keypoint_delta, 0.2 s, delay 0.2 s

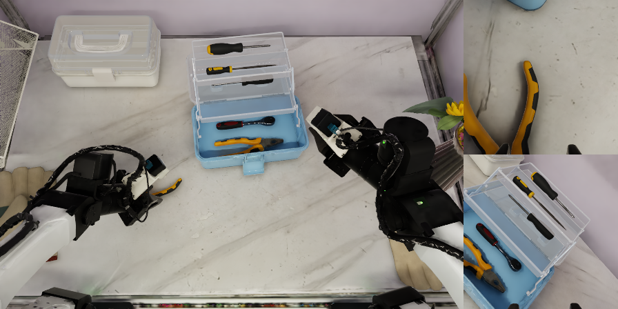R 171 612 333, -49 40 78, 63 -46 63, 33. L -174 797 256, 50 80 33, 58 -3 -81, 33. Camera 855, 0 91 41, 100 0 0

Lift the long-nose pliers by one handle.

R500500500503498503497502497 L518527520494500515496497505
